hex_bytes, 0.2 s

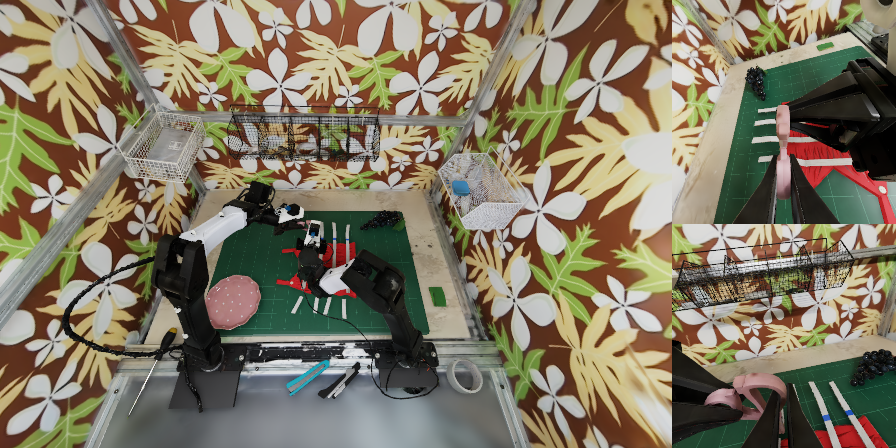R -58 698 507, 11 -4 99, 99 14 -10, 9. L -109 701 515, 84 53 10, -4 23 -97, 9. Camera 880, 2 80 60, 100 -2 0

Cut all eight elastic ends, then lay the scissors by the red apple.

85F89082F7DA805924FFF7E77CC74E7F98FB811FFF
